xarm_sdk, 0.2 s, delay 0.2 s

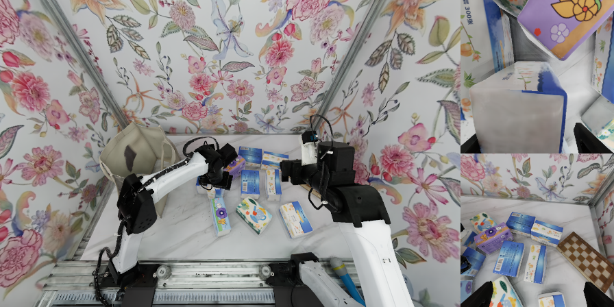R 273 -279 336, 80 8 -60, 9 -100 0, 94. L 322 -4 113, 15 -1 -99, -19 -98 -2, 86. Camera -59 -61 793, 64 0 -77, 0 -100 0
right.set_servo_cartesian([273.3, -278.5, 335.8, -179.7, -53.4, 5.0])
right.set_gripper_position(841)
left.set_servo_cartesian([321.6, -3.5, 113.3, -179.1, -8.6, -11.0])
left.set_gripper_position(764)

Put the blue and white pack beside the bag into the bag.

right.set_gripper_position(850)
left.set_servo_cartesian([318.7, 0.0, 118.7, -179.6, -8.9, -11.0])
left.set_gripper_position(631)
